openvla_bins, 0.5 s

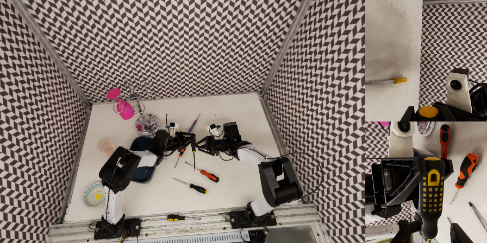R 78 126 948, -90 12 42, 42 49 77, 41. L 51 81 993, 90 -26 34, 13 -59 -79, 27. Camera 993, -3 -55 -84

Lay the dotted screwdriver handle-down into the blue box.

155 124 117 129 126 127 136 90 142 119 126 84 175 0
